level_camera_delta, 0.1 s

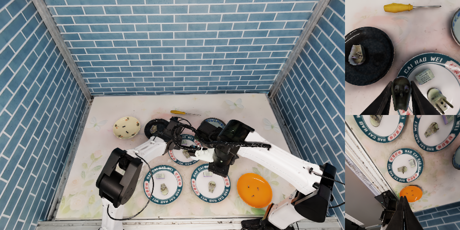R 157 698 285, 0 100 0, 37 0 93, 0. L -12 849 498, 9 84 54, 98 3 -20, 36. Camera 899, -1 79 62, 100 1 0

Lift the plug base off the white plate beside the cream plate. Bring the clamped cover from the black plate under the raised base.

R500497500502501502500 L501489500502500499495
